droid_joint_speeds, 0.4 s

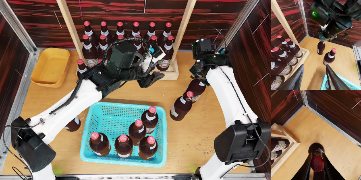R joints 5 103 99 -63 28 49, 419 -344 223, 37 -43 -82, -76 -65 0, 29. L joints -42 109 105 -21 22 10, 378 -118 319, 37 -83 -42, -91 -41 0, 56. Camera -7 -12 867, 48 -4 -88, -1 -100 3

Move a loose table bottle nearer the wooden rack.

[0.00, -0.01, -0.07, 0.06, 0.00, 0.00, 1.00, 0.00, 0.00, 0.00, 0.00, 0.00, 0.00, 0.40]
